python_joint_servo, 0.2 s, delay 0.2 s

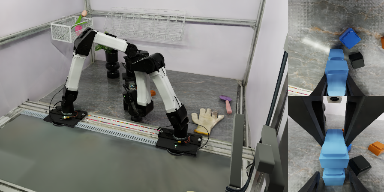R joints 76 121 26 73 48 17, 214 21 27, 88 41 -23, 42 -91 0, 52. L joints -47 111 87 -66 -2 -73, 252 39 75, 0 1 -100, 43 -90 0, 31. Camera -901 -447 735, 82 29 -49, 33 -94 0
right.servo_j([1.319, 2.118, 0.462, 1.276, 0.846, 0.290])
right.gripper.move(0.052)
left.servo_j([-0.824, 1.938, 1.522, -1.146, -0.036, -1.269])
left.gripper.move(0.031)

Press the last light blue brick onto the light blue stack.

right.servo_j([1.309, 2.119, 0.463, 1.271, 0.819, 0.289])
right.gripper.move(0.014)
left.gripper.move(0.014)
